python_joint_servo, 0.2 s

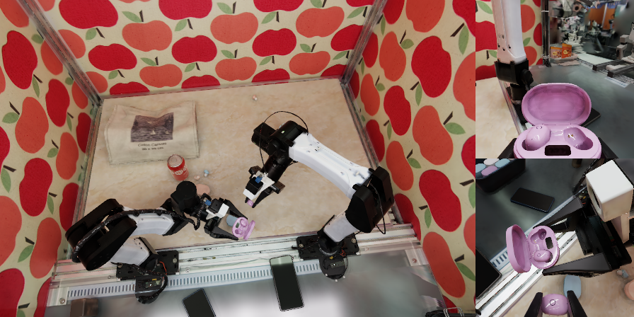R joints 38 87 77 -87 -52 -101, 103 -52 217, -54 58 -61, 71 70 4, 20. L joints -51 82 17 59 70 4, 45 -7 162, -52 -86 -4, -86 51 4, 59. Camera -164 3 977, 48 -3 -88, -10 -99 -2
right.servo_j([0.669, 1.516, 1.339, -1.515, -0.915, -1.759])
right.gripper.move(0.020)
left.servo_j([-0.893, 1.427, 0.290, 1.032, 1.213, 0.064])
left.gripper.move(0.059)

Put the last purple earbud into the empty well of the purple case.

right.servo_j([0.764, 1.507, 1.385, -1.544, -0.972, -1.875])
right.gripper.move(0.015)
left.servo_j([-0.901, 1.465, 0.280, 1.052, 1.255, 0.085])
left.gripper.move(0.045)
